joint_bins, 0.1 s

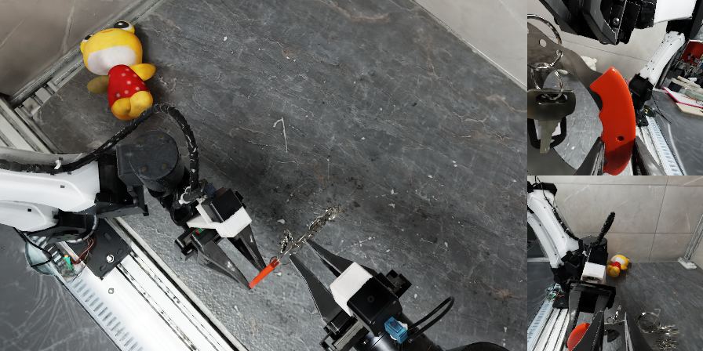R joints 33 65 44 7 -54 -11, 201 -13 295, 4 99 -13, 100 -4 1, 20. L joints -36 69 15 52 57 -11, 149 24 197, -5 -100 -2, -97 4 24, 28. Camera 145 -2 750, 19 18 -97, 70 -71 0

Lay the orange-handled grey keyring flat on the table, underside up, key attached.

127 127 128 127 127 128 55 128 128 128 128 128 128 0
